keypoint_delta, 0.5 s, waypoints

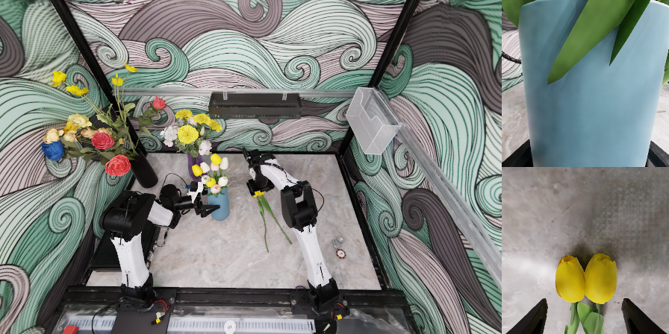R 40 847 574, -5 100 9, 93 1 38, 69. L -147 758 487, 98 2 20, 20 -2 -98, 87. Camera 886, 0 75 66, 100 0 0

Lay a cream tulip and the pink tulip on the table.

R513406444436460559432476585 L500499500497501516503502483
